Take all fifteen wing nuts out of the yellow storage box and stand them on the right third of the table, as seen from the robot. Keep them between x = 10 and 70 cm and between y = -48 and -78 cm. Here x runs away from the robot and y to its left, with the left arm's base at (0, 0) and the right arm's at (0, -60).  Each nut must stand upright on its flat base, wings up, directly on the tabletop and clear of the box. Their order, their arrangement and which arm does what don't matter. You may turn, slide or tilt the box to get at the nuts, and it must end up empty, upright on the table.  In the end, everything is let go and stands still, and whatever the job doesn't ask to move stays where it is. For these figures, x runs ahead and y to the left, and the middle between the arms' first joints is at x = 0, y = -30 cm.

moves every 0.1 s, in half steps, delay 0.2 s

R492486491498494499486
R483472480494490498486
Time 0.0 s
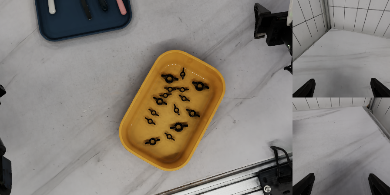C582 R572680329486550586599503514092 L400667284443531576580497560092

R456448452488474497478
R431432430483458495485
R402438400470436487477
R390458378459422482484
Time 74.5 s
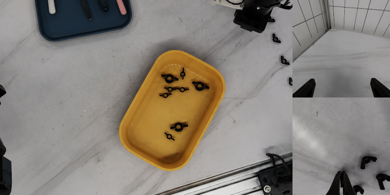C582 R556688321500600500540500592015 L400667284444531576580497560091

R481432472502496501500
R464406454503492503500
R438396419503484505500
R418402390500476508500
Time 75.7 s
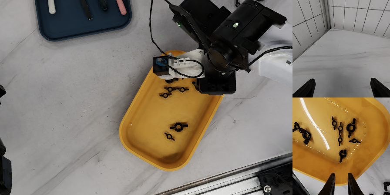C582 R527672281494600492500508600023 L400667284444531576580497560091

R436500419497492510500
R449502439498498508500
R469504470498504506500
R483502487499506504500
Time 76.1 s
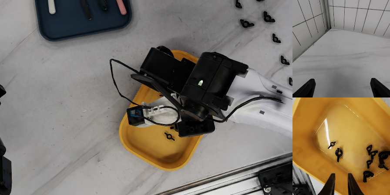C582 R516672263493599487484511598023 L400667284444531576580497560091

R491502495499506502500
R493502496
R495500496
R495502496
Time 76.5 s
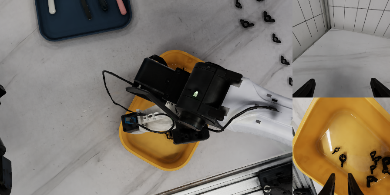C582 R514672261492599487485512598023 L400667284444531576580497560091

R495500496
R495500496
R497502497
hold
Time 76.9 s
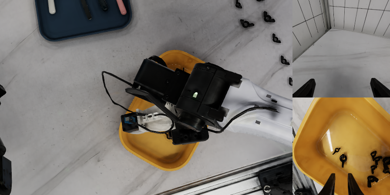C582 R514672260492599487487512598023 L400667284444531576580497560091

hold
hold
hold
R498520499
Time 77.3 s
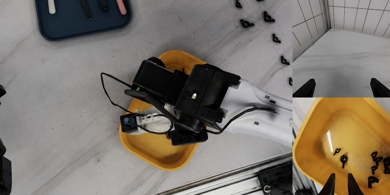C582 R514673260492599487487512598023 L400667284444531576580497560091

R495540496
R495564496500502500500
R494574498
R491560503
R486542506503502505500
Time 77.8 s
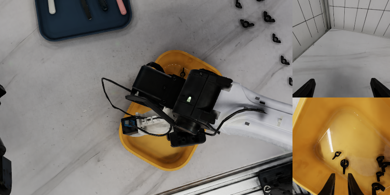C582 R514680259493599486487513598023 L400667284444531576580497560091

R483522508504502507500
R488512507503500505500
R493506504
R497504503
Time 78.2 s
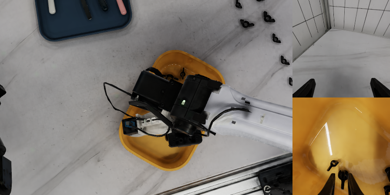C582 R513687259492599487488512598023 L400667284444531576580497560091

hold
hold
R500500500502500501477
R500498500502500501477
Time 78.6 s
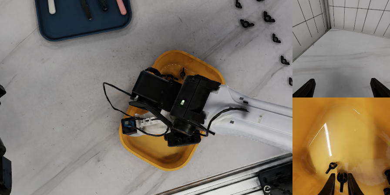C582 R513687259492599487488512599023 L400667284444531576580497560091

R502498501500500500491
R502498501
R502480501
R502464501
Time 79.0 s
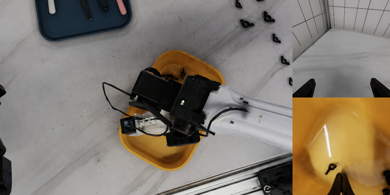C582 R512687260491599487488512599005 L400667284444531576580497560091

R504426499
R499390502
R499384502
R507396498
R516436494
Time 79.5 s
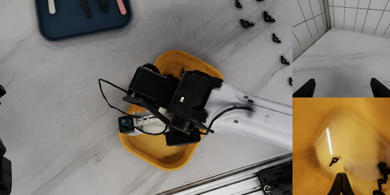C582 R511679260492599487488512599005 L400667284444531576580497560091

R519464493
R514476496
R505478497
R500478500
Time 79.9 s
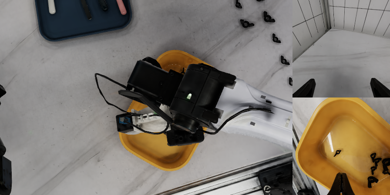C582 R512671260492599486488513599005 L400667284444531576580497560091

R498480501503500505496
R497482503503500505496
R498490501
hold
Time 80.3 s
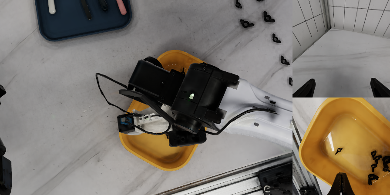C582 R513669259492599487488512599005 L400667284444531576580497560091

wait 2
R513500514500502500496
R525498528500504500496
R554496556502514501496
R581496580502522499496
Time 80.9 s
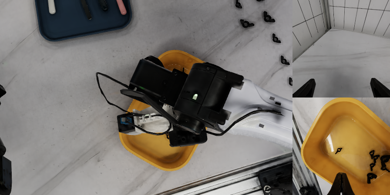C582 R513668260491599487488512599005 L400667284444531576580497560091

R608502599501530498496
R618508608501536496496
R623518612500538494496
R622524609500540494496
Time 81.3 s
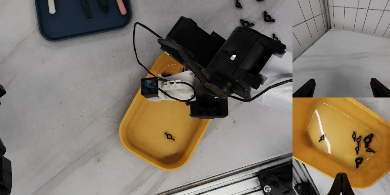C582 R524666275487599491505510599005 L400667284444531576580497560091

R618538608500538494496
R616554607500538494496
R600580600499530496496
R584596591499524496496
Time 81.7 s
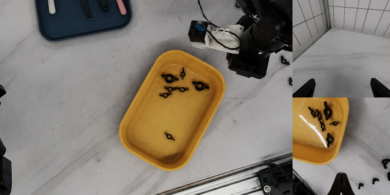C582 R544667293486599495531509594005 L400667284444531576580497560091

R554596564501510496496
R534590541
R516572523
R510558515
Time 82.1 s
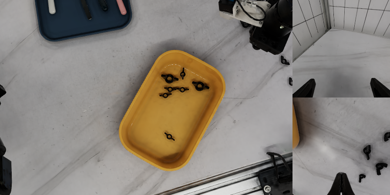C582 R557678306486599497546509588005 L400667284444531576580497560091

R507546511
R509540505
R510534501
R511532497
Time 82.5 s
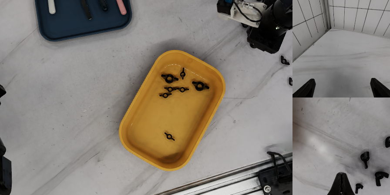C582 R557683309486599499544508589005 L400667284444531576580497560091

R512530495495500496496
R512530493493500496496
R513530491493500496496
R513528491493500496496
R511524493495500496496
